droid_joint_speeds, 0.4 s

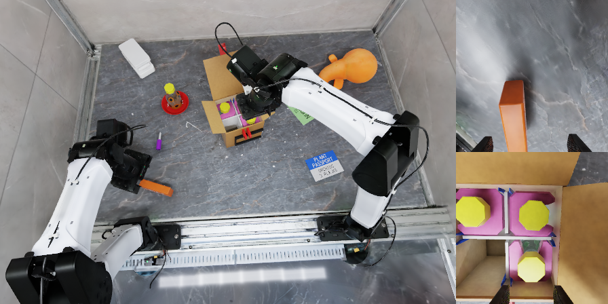R joints 43 113 103 -65 7 24, 337 -25 161, 27 8 -96, 30 -96 0, 38. L joints 4 66 42 -63 2 -65, 175 310 88, 6 -5 -100, 93 -36 7, 58. Camera -21 53 804, 34 0 -94, -5 -100 -2

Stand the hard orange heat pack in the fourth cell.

[0.00, -0.01, -0.01, 0.00, 0.00, 0.00, 0.62, 0.00, 0.02, 0.01, 0.00, 0.00, 0.00, 0.38]
